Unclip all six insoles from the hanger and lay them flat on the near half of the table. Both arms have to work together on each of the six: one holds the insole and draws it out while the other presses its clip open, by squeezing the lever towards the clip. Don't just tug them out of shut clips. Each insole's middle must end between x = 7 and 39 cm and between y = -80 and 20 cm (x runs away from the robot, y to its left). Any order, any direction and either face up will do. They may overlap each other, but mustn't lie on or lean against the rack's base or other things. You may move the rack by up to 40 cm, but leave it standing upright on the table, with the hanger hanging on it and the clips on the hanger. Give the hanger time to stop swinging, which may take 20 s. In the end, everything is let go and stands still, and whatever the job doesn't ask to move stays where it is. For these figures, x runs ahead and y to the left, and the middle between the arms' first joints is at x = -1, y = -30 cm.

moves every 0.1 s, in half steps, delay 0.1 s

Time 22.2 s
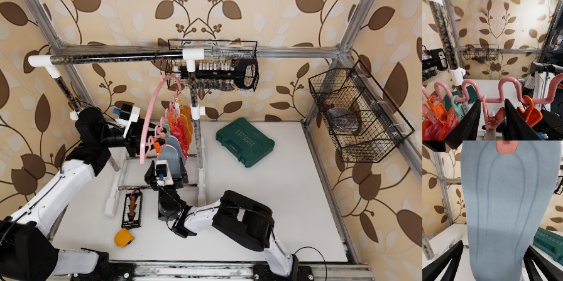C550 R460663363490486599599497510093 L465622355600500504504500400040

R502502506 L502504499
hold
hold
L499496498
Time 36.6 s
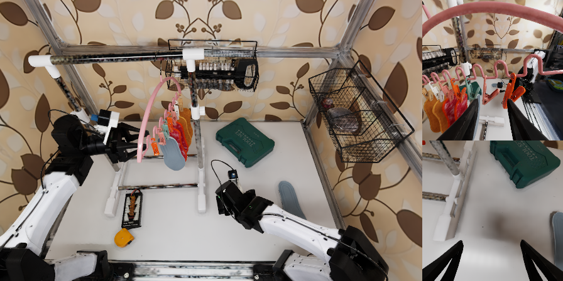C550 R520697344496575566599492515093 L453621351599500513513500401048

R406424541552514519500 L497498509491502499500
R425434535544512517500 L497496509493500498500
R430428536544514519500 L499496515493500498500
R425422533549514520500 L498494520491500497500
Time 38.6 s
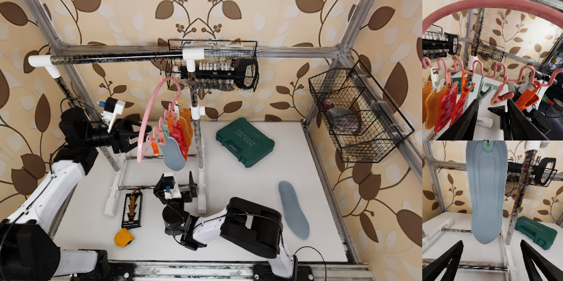C550 R468671355496495600599489504093 L453623360599500512511472405048

R491454511514500518500 L511490522
R490464516509500516500 L511490522
R491474518509500514500 L515488520502500499500
R487478519508498512500 L515486520
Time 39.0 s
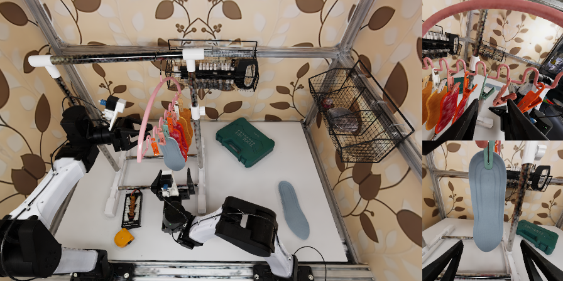C550 R467667356497490599600492502093 L454623361599500511511471405048

R487480517508496512500 L513486521
R487480511508496512500 L511488520
R489478504506496513500 L508490516
R487478500506496513500 L507490515
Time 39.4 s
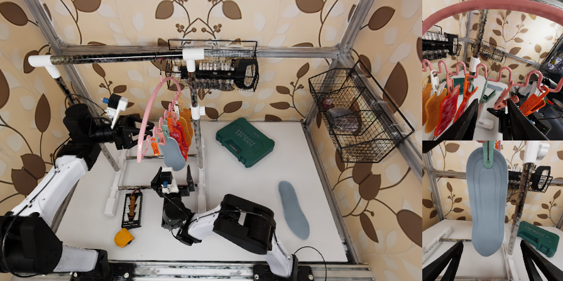C550 R467667359498489599600492501093 L455622362599500510510471405048

R489480499506496513500 L506490513
R489480499506496513500 L506490513
R489480499506496513500 L506490513
R491484499506496511500 L506490511
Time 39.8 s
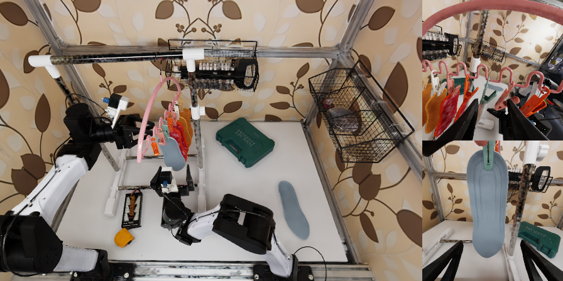C550 R466666359498488599600494501093 L455622363599500511510471405048

R495490497503498508500 L502492506
R497496499 L501494502
hold
hold
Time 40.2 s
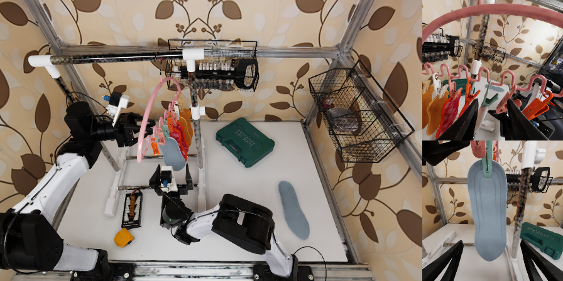C550 R465665359497486599600497502093 L456621364599500511511472405048

hold
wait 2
R499502509 L507502508498506501494
R497504518 L513502515498512501494
R494506525499502498500 L526504515498514501493
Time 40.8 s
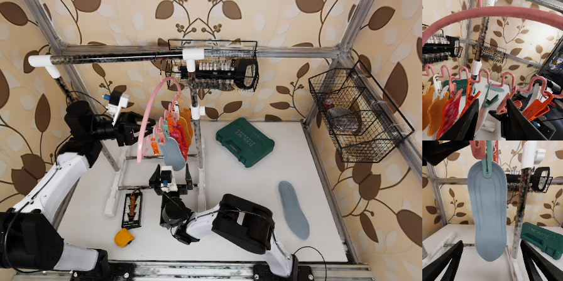C550 R465664359497486599600498502093 L456620365599500511510472404045

R494508533499504496500 L535508505498514501500
R493510536499506496500 L532506489502510499500
R493510536499504496500 L522500482508506499500
R495508535 L515502482517502501500
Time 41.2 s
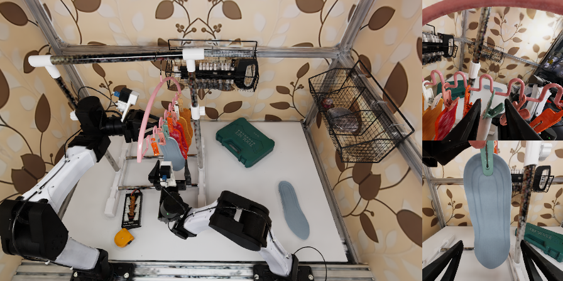C550 R464665364500486599600499500093 L461621366600500505504472404040

R497508535 L513508483523500501500
R496506527498502494500 L511510484521500501500
R495508523 L510514486521500501500
R496508520 L509512489523498501500
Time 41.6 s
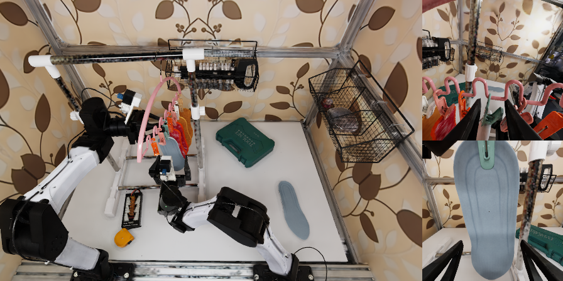C550 R464665369502486599600499498093 L464622365600500503503480402040

R499508521 L510514491523498501500
R501506521 L508512491521498501500
R500506519 L506510494521500501500
R497508518 L505512496521500501500
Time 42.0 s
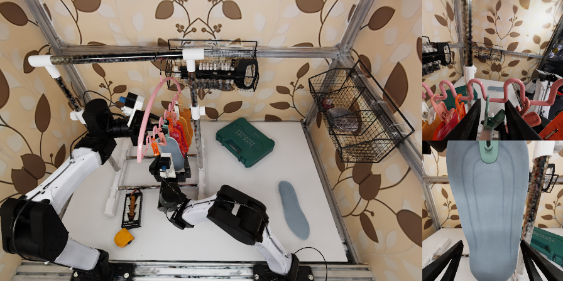C550 R464665372502486599600498498093 L466623365600500503503490401040

R497508518 L503514497521500501500
R498508513 L501514497515500501500
R499508509 L499514498509498501500
R499506504 L499516498
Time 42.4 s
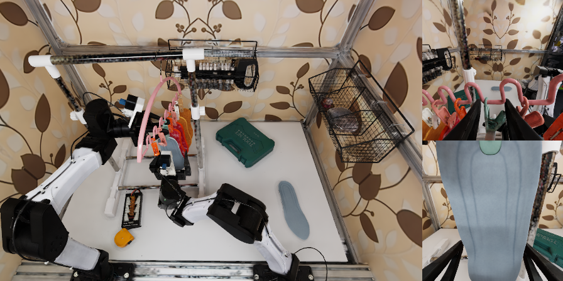C550 R464665374502486599600498498093 L466623365600500503503499400040

R499506503 L499516498
R499506503 L499516498
R499506504 L501512496
R499504503 L501506496
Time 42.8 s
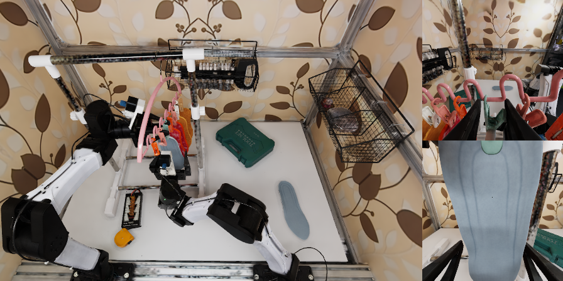C550 R464665374501486599600498498093 L466624365600500504504500400040

R501504502 L501502496
L499498496
L499496496
L499494496
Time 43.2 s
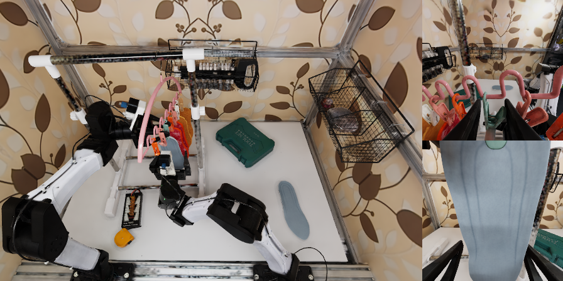C550 R463666374501487599600497498093 L466625365600500504504500400040

L499496496
L499496496
hold
hold
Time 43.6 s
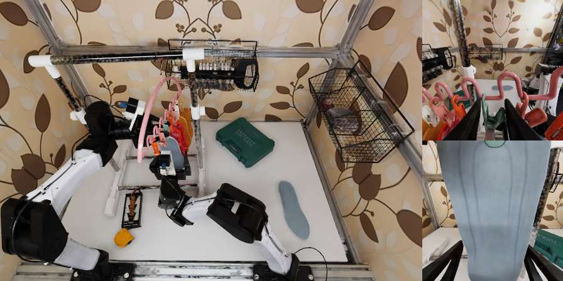C550 R464666374501487599600497498093 L466625365600500504504501400040

hold
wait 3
R500500500500500500495
R501500502500500500495
R501500502500500500494
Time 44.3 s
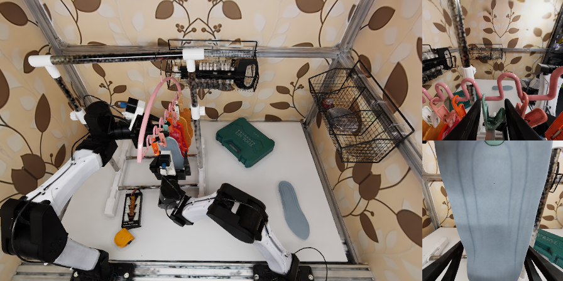C550 R464666374501487599600497498090 L466624365600500504504501400040

R501500502501500502494
R500500500500500500494
R500500500500500500494
R500498500500500500494
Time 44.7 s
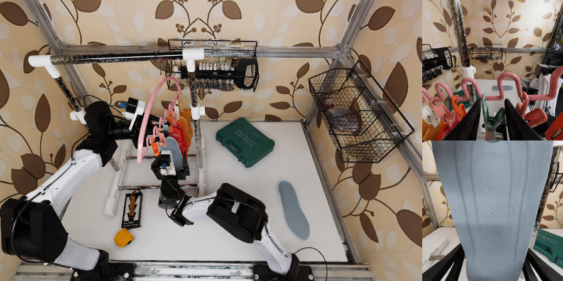C550 R464666374501487599600497498082 L466625365600500504504500400040

R500498500500500500494
R500498500500500500494
R499498498500500500494
R500498500500500500494
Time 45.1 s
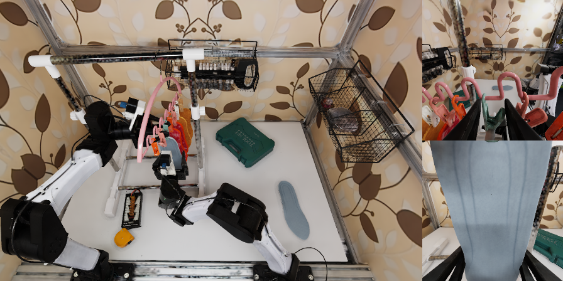C550 R464666374501487599600497498073 L466625365600500504504500400040

R500498500500500500494
R500498500500500500494
R500498500500500500495
R500498500501500502507 L499500504500500500494
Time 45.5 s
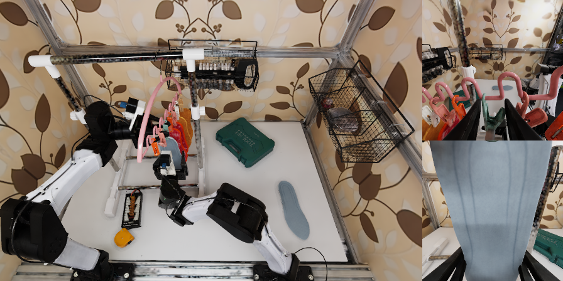C550 R464666374501487599600497498071 L466625365600500504504500400040

L500500506500500500494
L500500506500500500488
L500500506500502500488
L500500506500500500488
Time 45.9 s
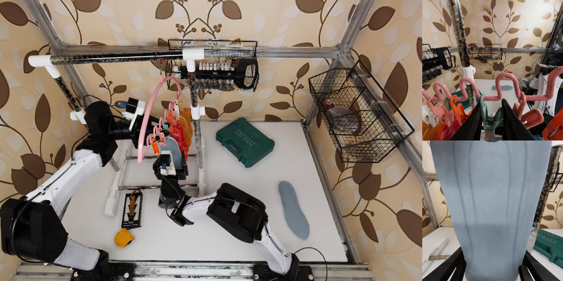C550 R464666374501487599600497498071 L466625365600500504504500400028

L502500506500502500488
L503502503498502501488
L503502501498504501490
L501504502498504501492
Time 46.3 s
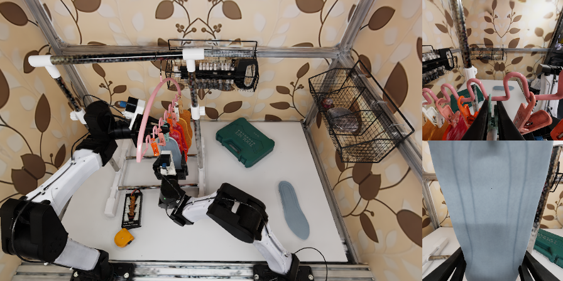C550 R464666374501487599600497498071 L466624365600500505505501400014

L501504502498502501495
L500504500498502501495
L500504500498500501504
hold
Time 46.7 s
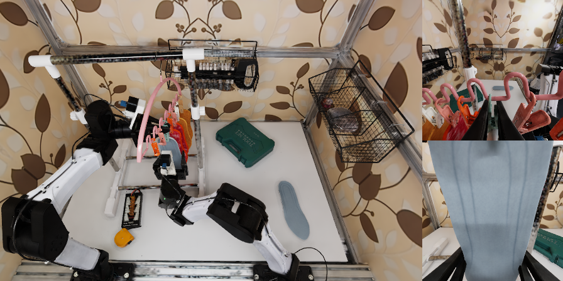C550 R464666374501487599600497498071 L467624365600500504504501400014

hold
hold
hold
R499512498 L500502500
R499526498
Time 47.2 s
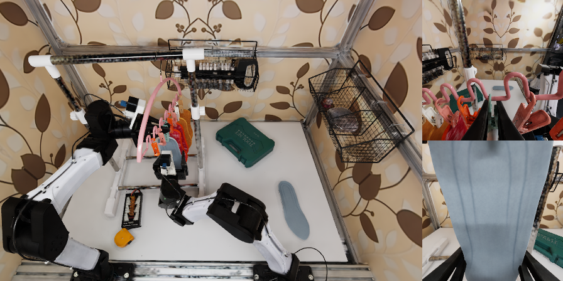C550 R464666374501486599600498498071 L467624365600500504504501400014

R501540496497500499500
R502550493
R504540473487496498500
R508532455476494497500
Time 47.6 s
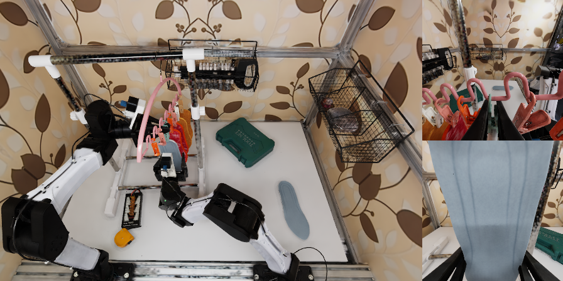C550 R463670374501487599600499498071 L467624365600500504504501400014

R523524436463490495500 L500500500
R540502424455490498500
R567498434454494500500 L499500498
R585520445453498497500
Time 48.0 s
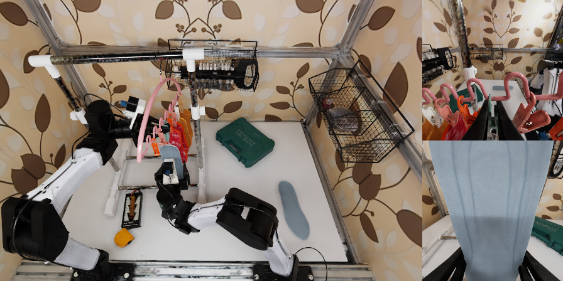C550 R465671366495502600600499505071 L467624365600500504504500400014

R591552455454500488500 L499498496
R596568458455500483500 L501498496
R602562458455500483500 L501498496
R608550458458500487500 L500498494
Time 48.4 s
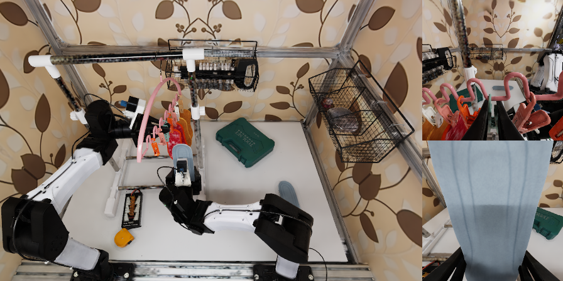C550 R476672359492521597600502508071 L467624365600500504504500400014

R586534467467502490500 L499498496
R586538467467502490500 L498496494
R590544466464500487500 L498496494
R608546462461500485500 L498496494
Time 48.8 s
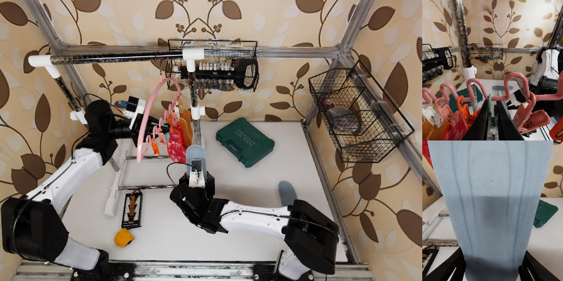C550 R487675355492536593600502508071 L466624365600500504504500400014

R586534467471502489500 L499498496
R584536466469500489500 L499496496
R587546465465498488500 L501498496
R601550462462498487500 L501496496
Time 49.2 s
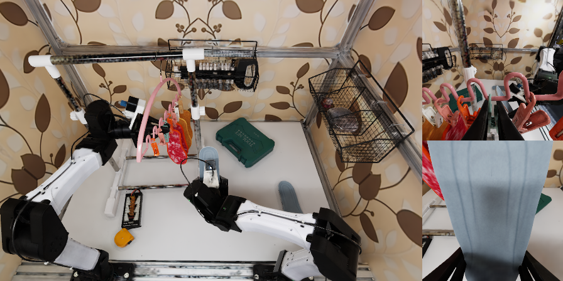C550 R498677352493549587600502508071 L466624365600500504504499400014

R606548465460498488500 L499498496
R601554462458494487500
R592558461457492485500
R592564459455490483500
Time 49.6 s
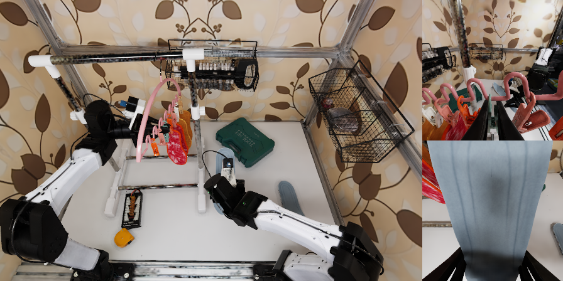C550 R513681350494563577600503505071 L466624365600501504504499400014

R589566458453488486500
R584564460456486487500
R581564459456484487500
R577564458454482488500
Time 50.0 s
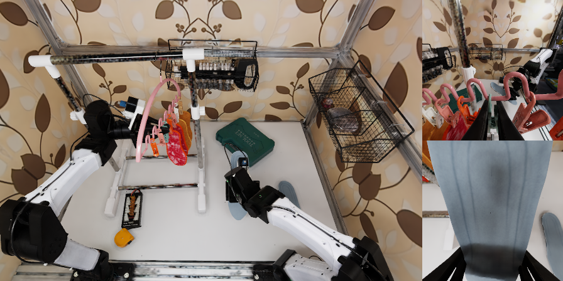C550 R526687349496577564600501505071 L466624364600500504504499400014

R573560459456482489500
R572562457456482489500
R572564455455480490500
R566562457455480492500
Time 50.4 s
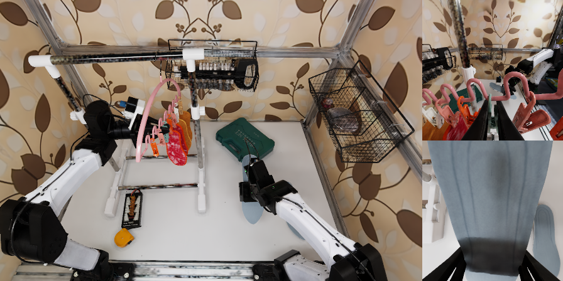C550 R539694348497587549600500507071 L466624364600500504504500400014

R567560455453480492500
R566556457454480494500
R561548463458480495500
R546552468468482498500
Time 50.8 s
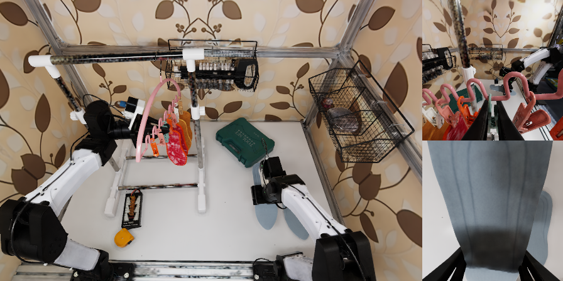C550 R551703345499596529600499509071 L466624364600500504504500400014

R530554471474482498500
R522554472479484499500
R518554473483486499500
R514544472485490501500
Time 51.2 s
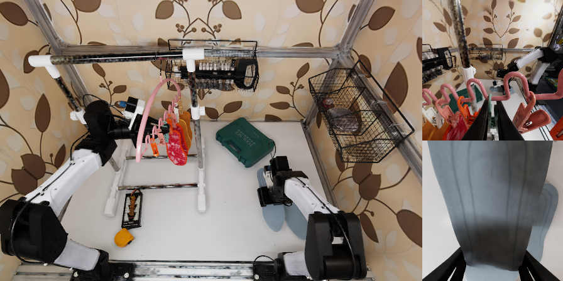C550 R558710344499598519599499513071 L466624364600500504504500400014

R506540473487492500500
R500536475490492501500
R499536471492494501500
R498534469492496501500
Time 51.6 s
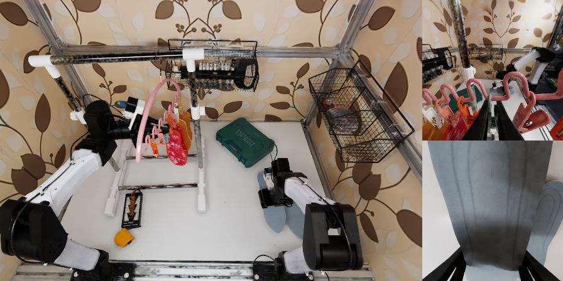C550 R559715345498599517599499515071 L466624364600500504504500400014

R499532471492496501500
R499530473491496499500
R499530473489496499500
R501526470489496499500
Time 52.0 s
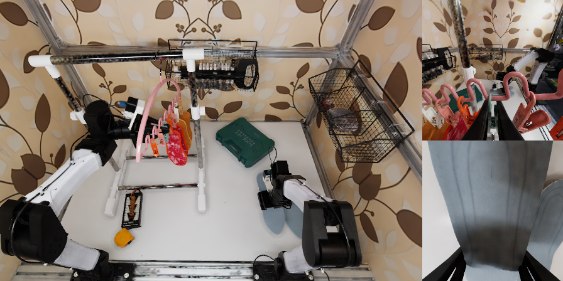C550 R559718345498598517599499516071 L466624364600500504504500400014

R500520468489496499500
R499516466489496499500
R499514466489496499500
R499514466489496499500
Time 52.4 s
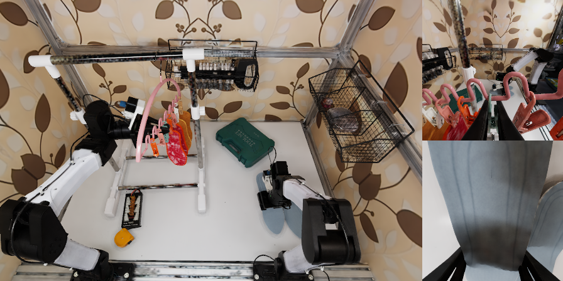C550 R559719345498598518599499516071 L466624364600500504504500400014

R499516466489496499500
R501512470489498499500
R499506479494498500500
R500502487
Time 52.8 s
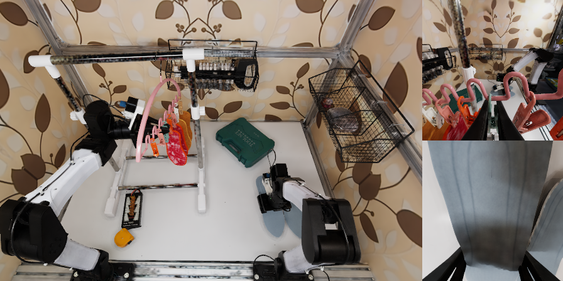C550 R559721342498599514599499517071 L466624364600500504504500400014

R501500491
R501498496
hold
hold
hold
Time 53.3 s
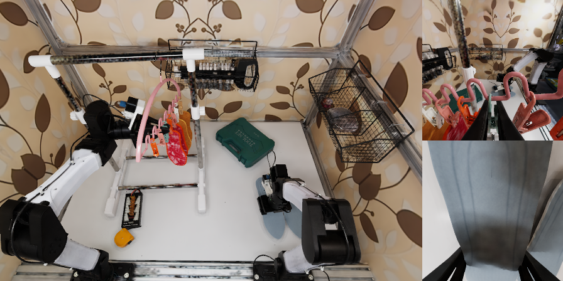C550 R559721341498599513598500518071 L466624364600500504504500400014

hold
R501498504
R501498504
hold
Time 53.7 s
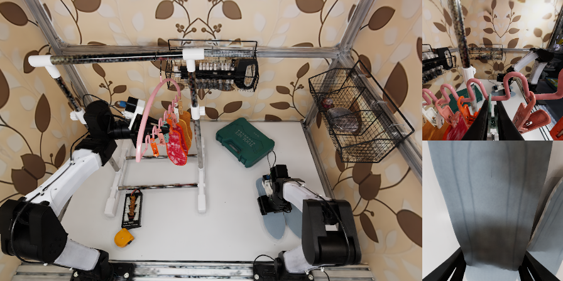C550 R559721340498599513598500518071 L466624364600500504504500400014

hold
R499498504
R499492503500500500517 L501498489500500500536
R499486503500500500517 L503498476500500500536
R499466504500500500510 L501496479502500499521
R500450506 L500486481
